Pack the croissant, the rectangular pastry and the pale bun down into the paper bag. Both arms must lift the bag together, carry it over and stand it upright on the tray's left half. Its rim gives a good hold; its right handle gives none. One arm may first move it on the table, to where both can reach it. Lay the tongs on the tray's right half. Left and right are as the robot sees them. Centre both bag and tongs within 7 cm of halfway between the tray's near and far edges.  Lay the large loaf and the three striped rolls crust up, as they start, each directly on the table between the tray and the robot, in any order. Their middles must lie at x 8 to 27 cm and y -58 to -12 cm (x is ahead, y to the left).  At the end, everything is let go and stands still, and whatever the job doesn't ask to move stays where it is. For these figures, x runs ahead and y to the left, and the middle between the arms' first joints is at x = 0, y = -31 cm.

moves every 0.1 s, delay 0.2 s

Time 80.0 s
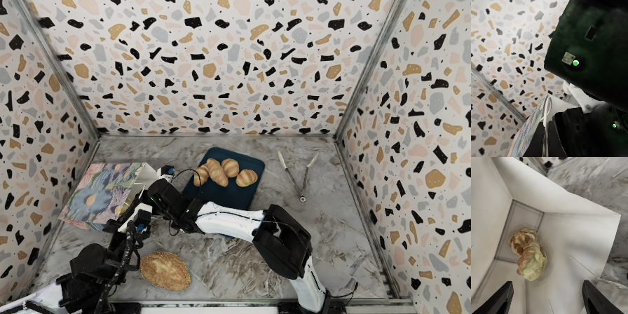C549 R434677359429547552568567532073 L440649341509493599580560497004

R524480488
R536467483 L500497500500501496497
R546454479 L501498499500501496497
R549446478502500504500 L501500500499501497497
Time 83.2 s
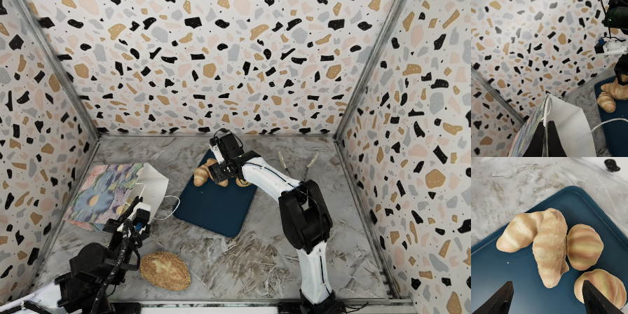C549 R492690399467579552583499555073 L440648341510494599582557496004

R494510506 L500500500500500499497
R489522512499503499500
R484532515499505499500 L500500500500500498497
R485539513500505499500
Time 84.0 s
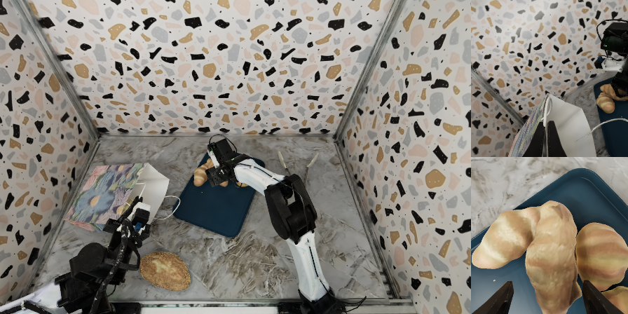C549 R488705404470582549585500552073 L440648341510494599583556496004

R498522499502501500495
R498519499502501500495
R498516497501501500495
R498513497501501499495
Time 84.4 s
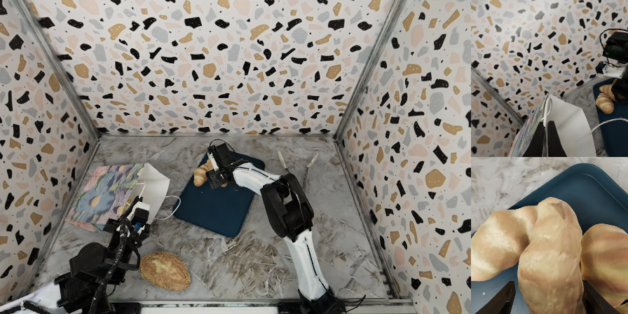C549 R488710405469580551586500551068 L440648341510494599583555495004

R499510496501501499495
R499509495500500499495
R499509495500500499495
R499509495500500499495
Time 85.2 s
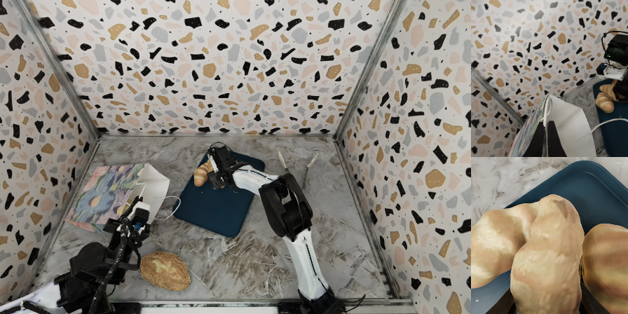C549 R487712406469579553586500551056 L440648341510494599583555495004

R500504495498500499495
R500499495498500499495
R500493496498500499495
R501479496498499500495
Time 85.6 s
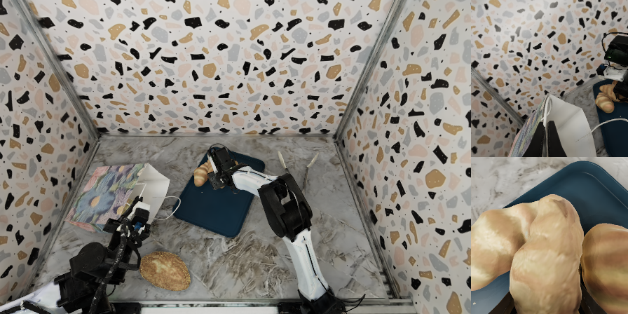C549 R487712406470579554587498550052 L440648341510494599583555495004

R501466496498499500508
R501452496
R500438497
R499435500
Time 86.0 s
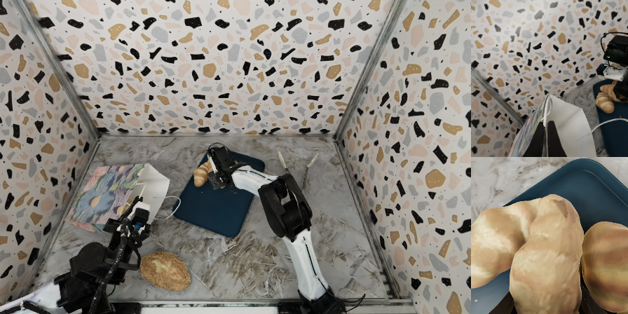C549 R488712405472581552587498550052 L440648341510494599583555495004

R498434503504500503500
R498443505505500504500
R499454505505500504500
R500461504505500504500
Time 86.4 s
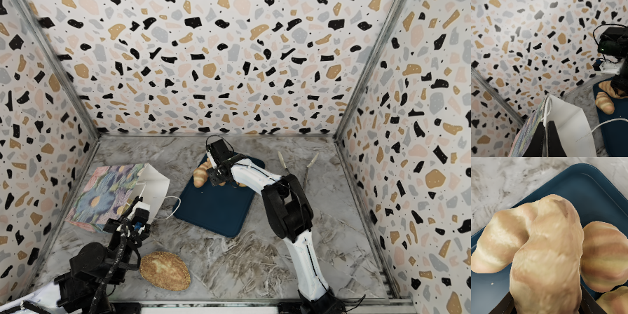C549 R488704404473583548586498551052 L440648341510494599583555495004

R499462505506500504500
R498461507507500505500
R498460508507500505500
R498462508507500505500
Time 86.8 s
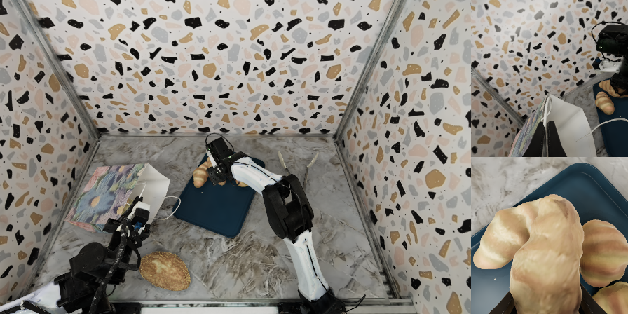C549 R488703403474585547586498551052 L440648341510494599583555495004

R497470507506500504500
R498485504504500502500
hold
R500508500
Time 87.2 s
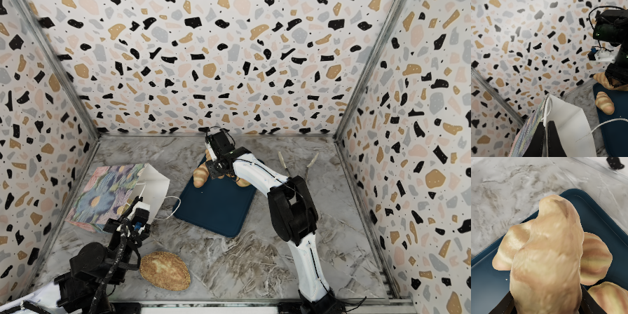C549 R487693404470580552586499551052 L440648341510494599583555495004

R501509500
R501508500
R501508501
R500508500
R500508500
R500509499
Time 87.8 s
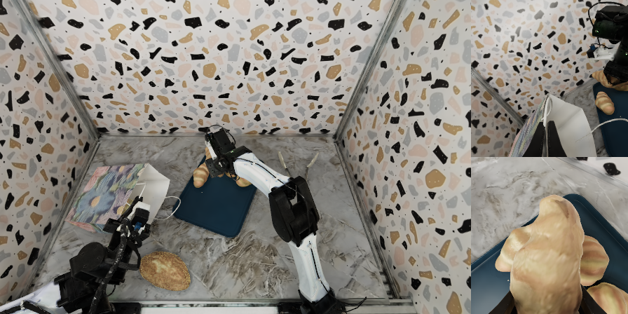C549 R486691405469579553586499551052 L440648341510494599583555495004

R501509499
R501508499
R501506500
R500505500
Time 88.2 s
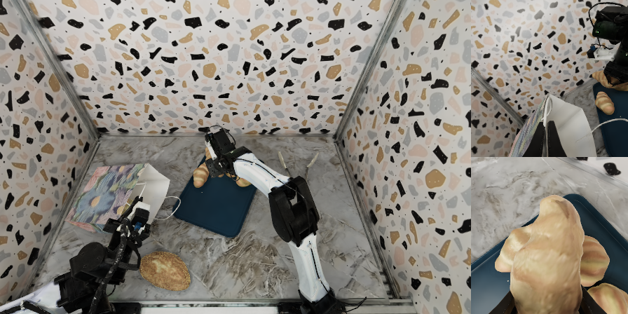C549 R486692405469579553586499551052 L440648341510494599583555495004

R500505500
R500504500
R500502500
hold
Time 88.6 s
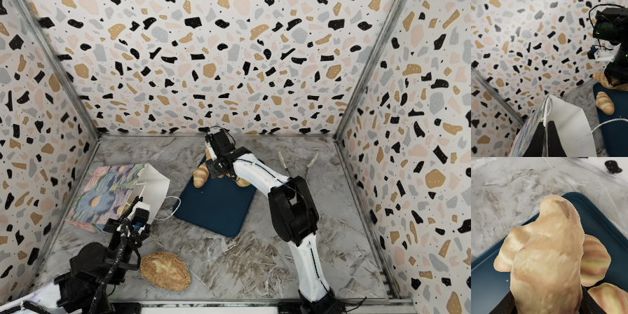C549 R487693405470580552586499551052 L440648341510494599583555495004

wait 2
R497495494499500502500
R494492488497500505500
R488480470494499512500
R482468454492499519500
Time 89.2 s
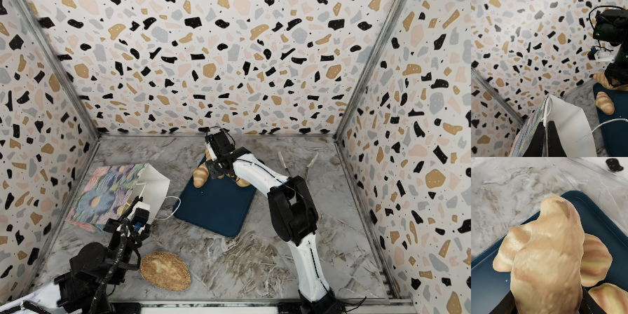C549 R487694405470580552586500551052 L440648341510494599583555495004

R476446439491499527500
R471423435492499533500
R470413435492500537500
R472417434491500538500
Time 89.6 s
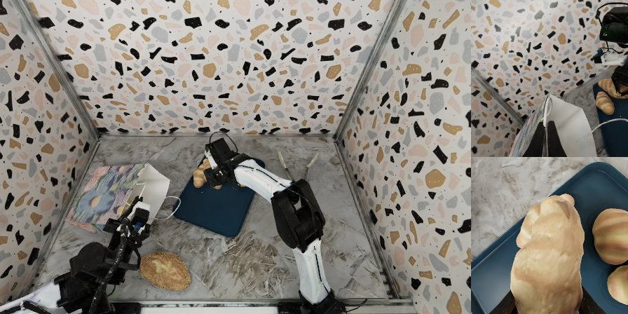C549 R483693391460582542585516550052 L440648341510494599583555495004

R473429431488500537500
R472437429486499537500
R468442427485499538500
R465444427485499540500
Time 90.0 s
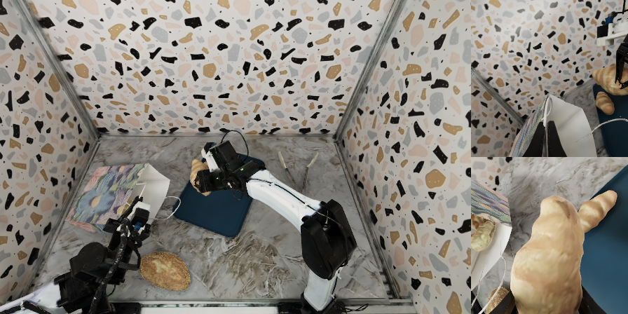C549 R476672370436568535575547546052 L440648341510494599583555495004

R456457444488499535500
R450468464492500530500
R447482490496501522500
R449497506498502514500
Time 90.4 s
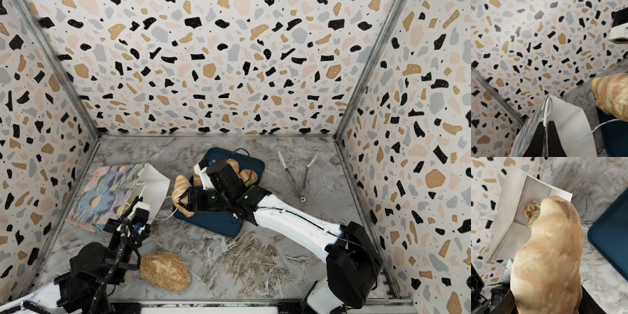C549 R466664348417551524556574537052 L440648341510494599583555495004

R453507516500503509500
R455501518502503507500
R457490519505503509500
R457484518506502510500
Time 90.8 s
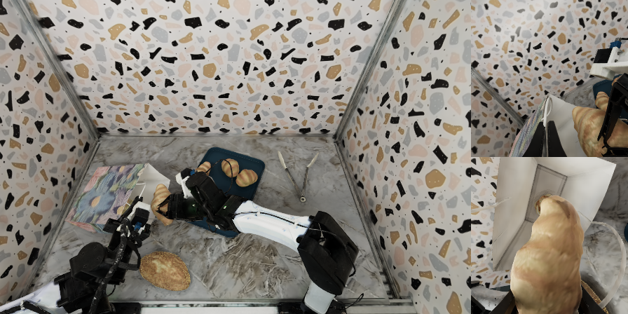C549 R450672346414546520550580532052 L440648341510494599583555495004

R456488516506502509500
R456494515505502507500
R463494513505502506500
R470491512504501506500
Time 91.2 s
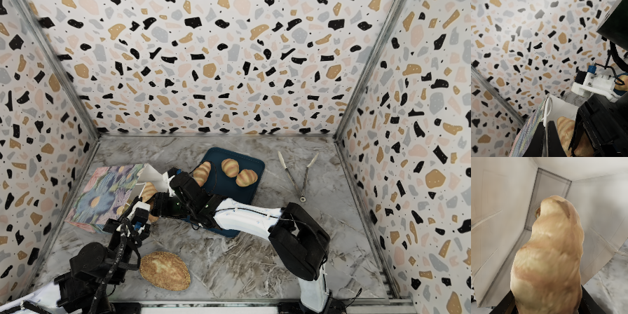C549 R438676350413543522548581532052 L440648341509494599583555495004

R482484509504501506520
R488479507504501506520
R494481505504501505513
R496487504503502503500
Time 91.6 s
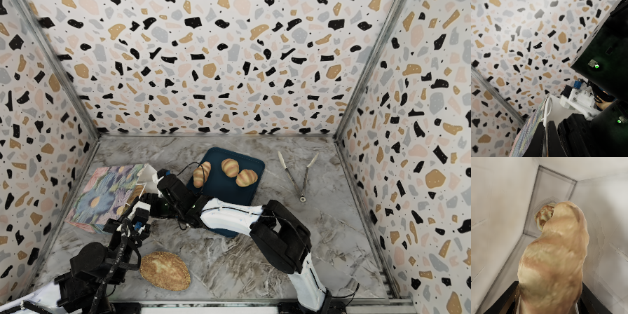C549 R430679352412542522547582533064 L440648341509495599583556495004

R496487504503502503500
R496487504503501503500
R496487504502501503500
R497489502502500503500
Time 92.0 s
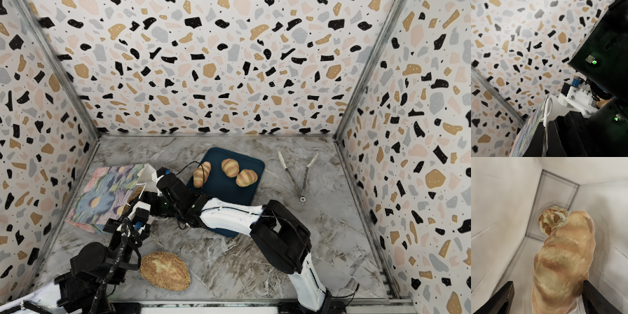C549 R429678353412541523547582534071 L440648341509495599583555495004

R498493501
R499497500
hold
hold
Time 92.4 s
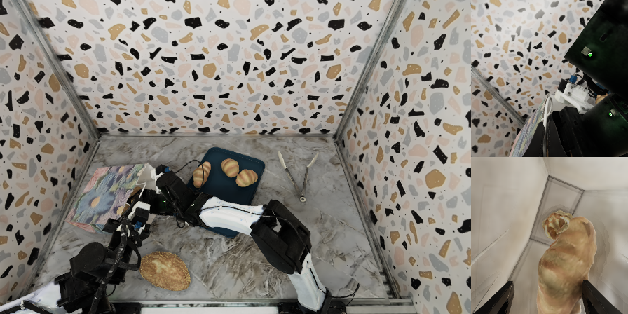C549 R429675354411538524545582535071 L440648341509494599583555495004

hold
R499498500 L498498500500500499497
R498497500499500498500 L496497501500500498497
R495494501499500496500 L492493502499500496497
R493494501498500494500 L488490503499500495497
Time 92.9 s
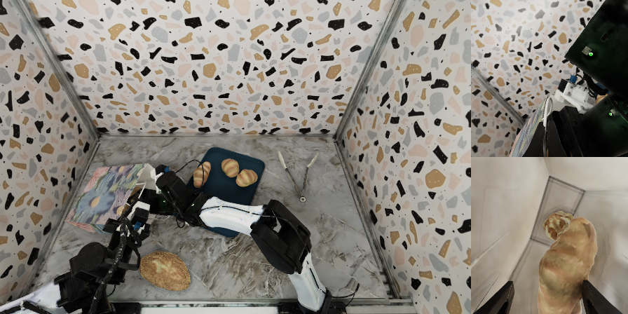C549 R428674354411538524544582535071 L440648341509494599584555496004

R491497500497500490500 L485487504498501494497
R491503499496500487500 L484488504496502494497
R491507499495500484500 L483490505495503494497
R492510499495500482500 L484492506494504494497
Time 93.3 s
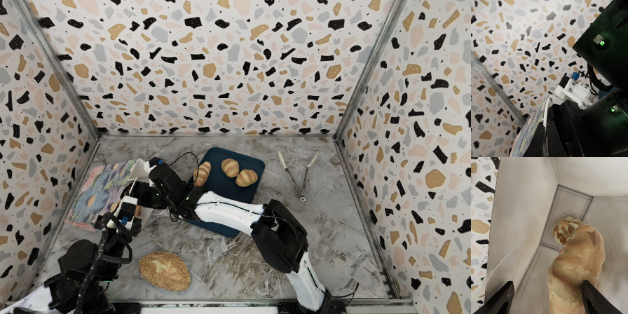C549 R424666355410537525544582536071 L434642342506491599588547499004

R493512500494500481500 L485495506494505494497
R495515499494500480500 L487496505494506494497
R500516497494500480500 L490497504494507493497
R505515495494500481500 L493498504494508493497
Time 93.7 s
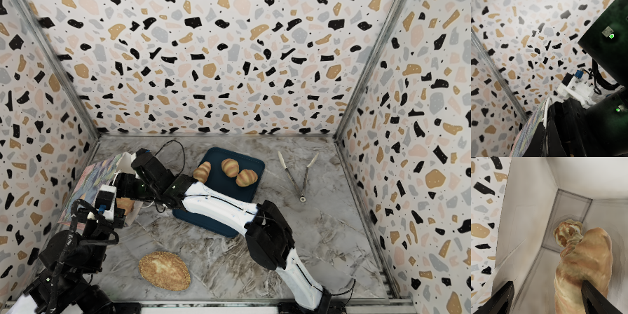C549 R417660357413544525550579535071 L425636344502493600592539502004

R514512492494500483500 L499500503495508494497
R520509491495499485500 L502501502496508496497
R525508491495499487500 L506502501497507497497
R525504491497499490500 L507502501498506498497
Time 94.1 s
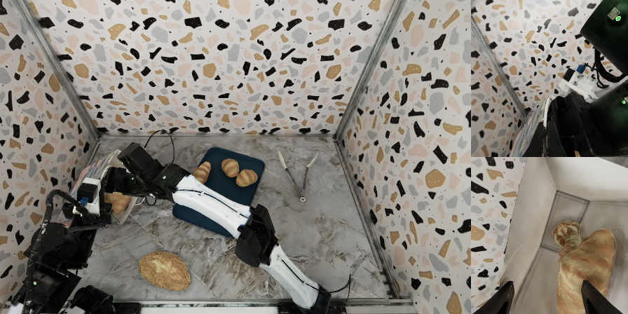C549 R415657357418552524557575533071 L419634345502495600594533499004

R522501491497499492500 L504502500498503499497
R522495491498499494500 L502500500
R519488493499500497500
R517485494 L499497500
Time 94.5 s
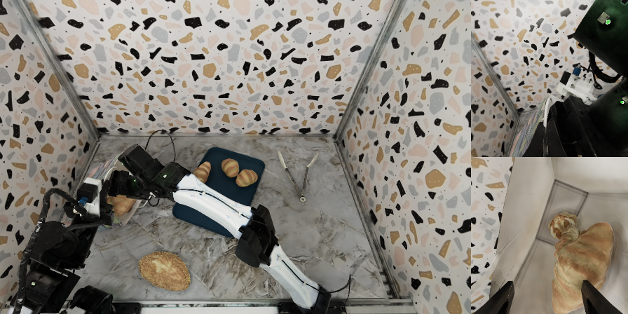C549 R418660355422559521563572531071 L421635345508498600595532493004

R515486495 L499497500
R514488496 L500497501
R513490496
R513490496
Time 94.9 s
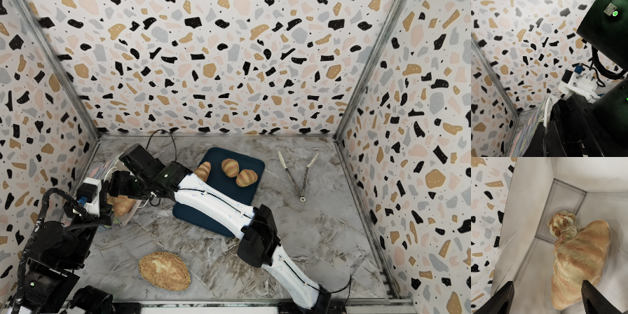C549 R420659354422560521563571531071 L421635345508498600595531493004

R511489497
R508492498
R505498500
R502505502
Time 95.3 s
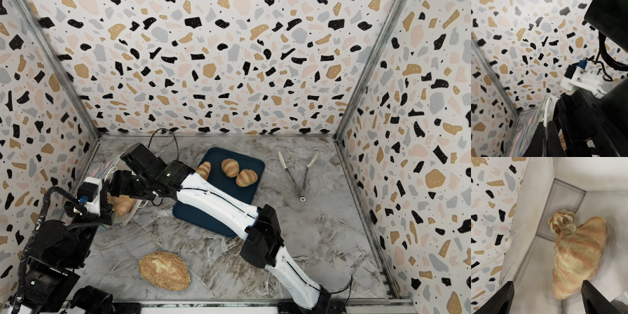C549 R422656353423560521563571531071 L421635345508499600595531493004

R501508502
R500506501
R498505500
R498505500
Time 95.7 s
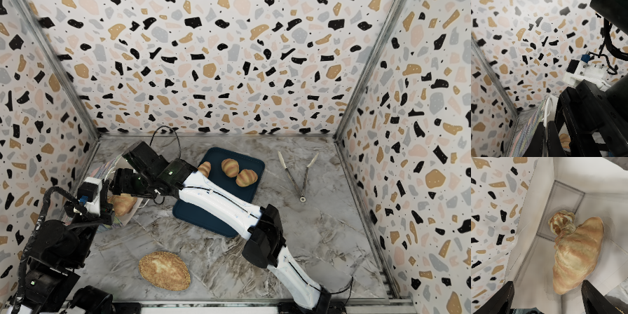C549 R423655353423560521564571531071 L421635345508499600595531493004

R498504500
R498504500
R498504500
R498504500
R498504500
R498503500
R498503500
R498503500
R498503500
R498503500
R498503500
R498503500
R503498499
R508494498
R522481495 L500500499
R536464493501500500500 L500500500500500499497
R553449506504504500500 L499500500
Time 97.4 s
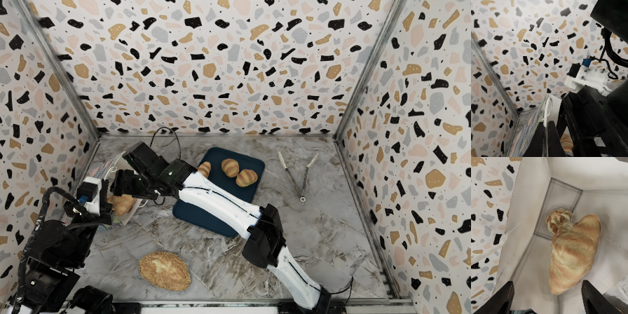C549 R424658353424562521565569530071 L421635345508498600595531493004

R565438519506507500500 L499500500500500498497
R570453536507511496500
R569477547506514491500
R562505552506517486505
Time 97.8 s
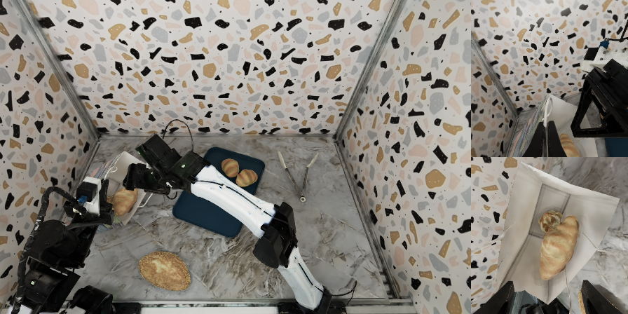C549 R436650357427564525568568528071 L421635345508498600595530493004

R556518553506518484505
R548530551507519483500
R543544551506520482500
R536558551506522480500
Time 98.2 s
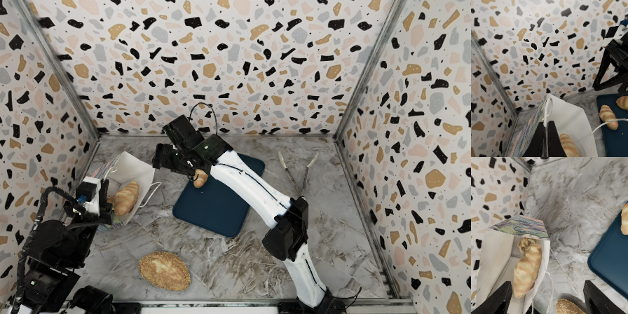C549 R453650374439568540579559519075 L421635345508498600595529493004

R530562552507523481500
R526565551508524481506
R526564549509526481506
R528557545510527482505
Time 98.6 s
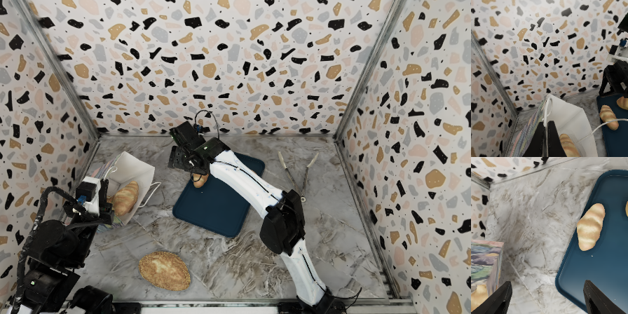C549 R462668388463576553591541505076 L421635345508498600595529493004

R530550541511528482500
R527530533511524486500
R522510526511520490500
R517493517509514495500
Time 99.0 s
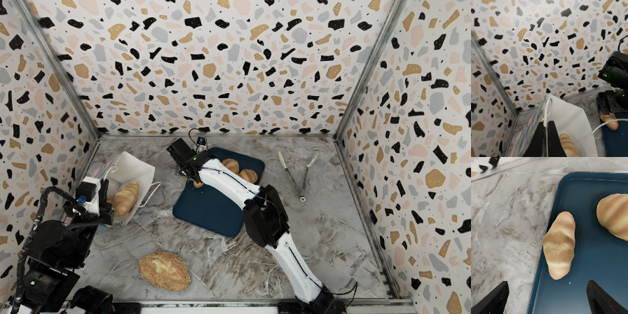C549 R468693399491578562597521487082 L421634345508498600595529493004

R514486510507510497500
R512487505504507498500
R511491503502505498500
R510492502502504498500
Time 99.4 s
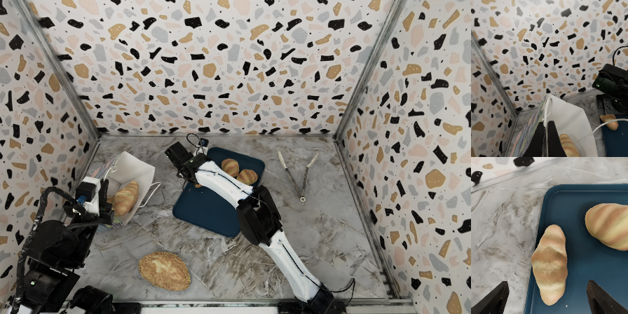C549 R470695404502574567596517478082 L421634345508498600595529493004

R510492502501504498500
R508493501501504498500
R506494501
R505499501
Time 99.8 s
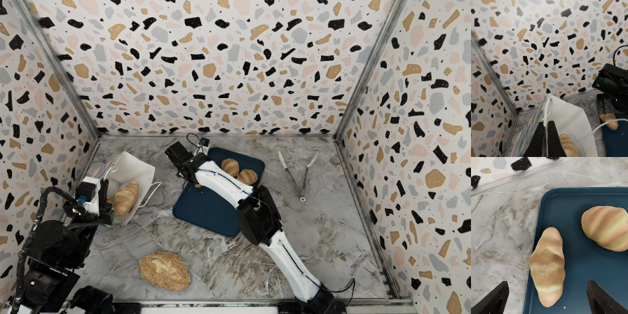C549 R471694405504573568596517477082 L421634345508498600595529493004

R504504499
R502504500
R500504500
R499503499
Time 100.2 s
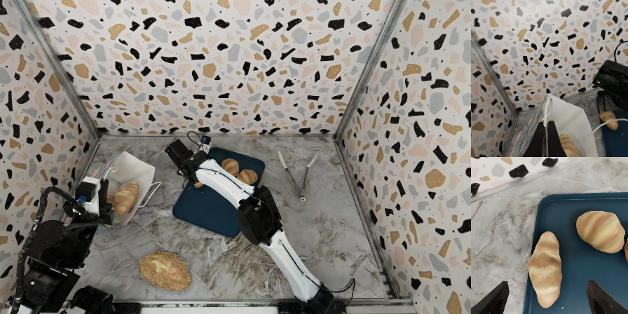C549 R472692405506572569595516474082 L421634345508498600595529493004

R499503500
R499503500
R499503500
R499502500
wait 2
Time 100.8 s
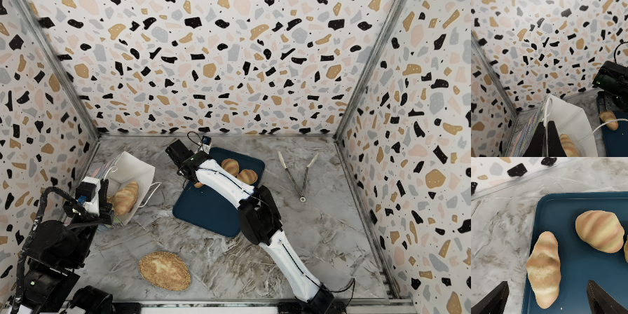C549 R473693405507572569595516474082 L421634345508498600595529493004

hold
R498505503499497501500
R498510506497495501500
R497522512494490502507 L500501500499500499497
R496534517491486502507 L500501500499500498497
R493541514492487502500
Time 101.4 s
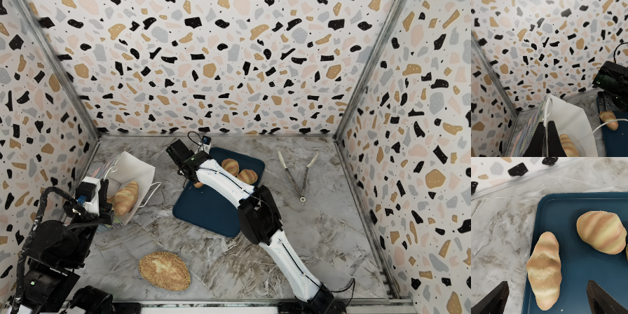C549 R473694406505573568596516475083 L421634345508498600595529493004

R490542508494490502500
R486533502497492503495
R484525499499494503495
R485518499500495503495
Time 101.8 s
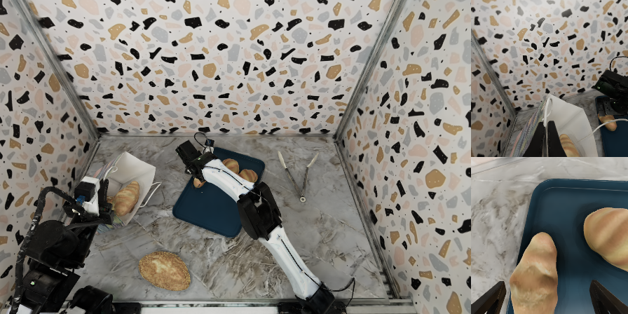C549 R474706411501578563597514481088 L421634345508498600596528493004

R486515499501496503495
R488513498500497502495
R490512497500497502495
R491509496499497501495
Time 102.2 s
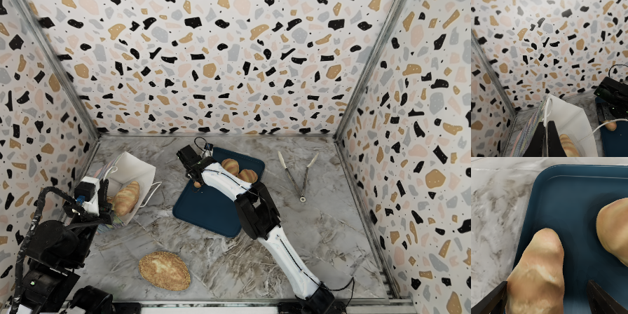C549 R473712412499578563597515483081 L421634345508498600596527493004

R492506496499497501495
R493505495498497501495
R493504495499497501495
R493504495499497501495
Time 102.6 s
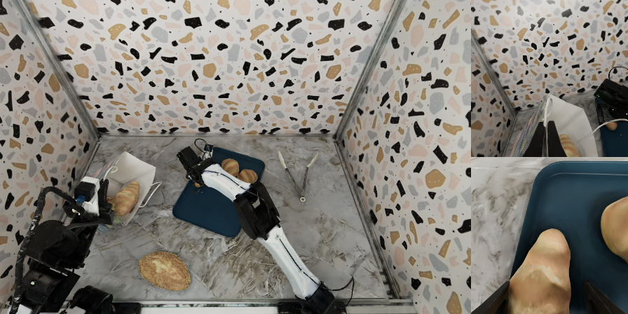C549 R472713412498577563597516483074 L421634345508498600596528493004

R494504495499497500495
R495502496499498500495
R497500498499499500495
R500500500499500500495
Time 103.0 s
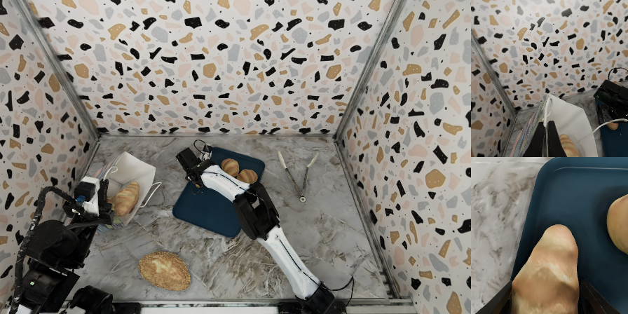C549 R471714411497578563597516484068 L421634345508498600596528493004

R501499501500500500495
R501498501500500500495
R500497501500500500495
R500492500500500500495
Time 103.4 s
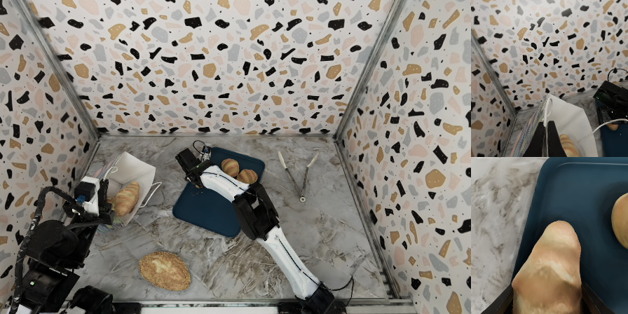C549 R471715411496578562598516485061 L421634345508498600596528493004

R500487500500500500495
R500474501501500501495
R499461502502500501495
R499451502503500502495
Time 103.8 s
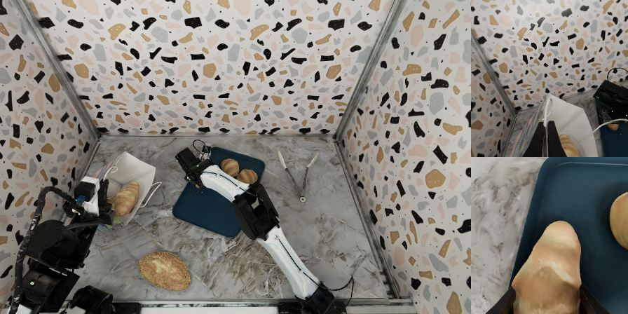C549 R471714410497579561598516485055 L421634345508498600596528493004

R500443501504500503495
R502453500503501502508
R503460498
R502467499503500502500
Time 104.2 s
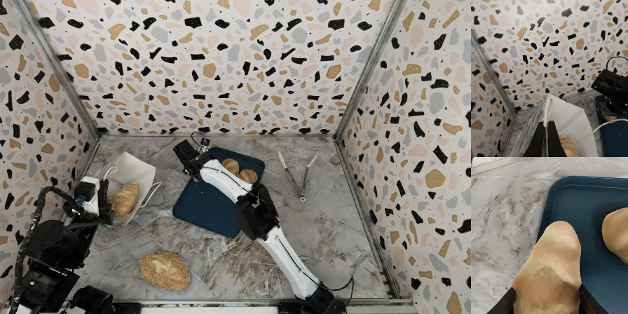C549 R470704411495578563597517486055 L421634345508498600596528493004

R503479499
R503486499
R502483499
R501481500502501502500
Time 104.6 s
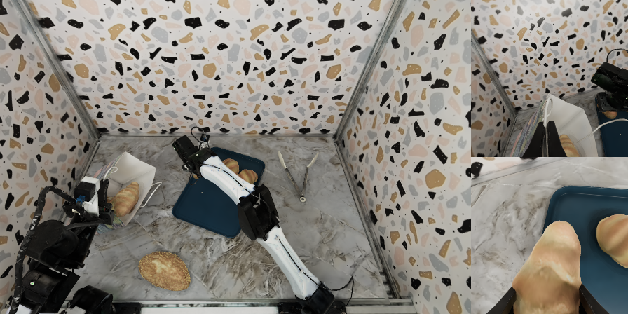C549 R470699411495578563597517486055 L421634345508498600596528493004

R501481500502501502500
R501481500503501502500
R499480502503501502500
R499481502503501503500
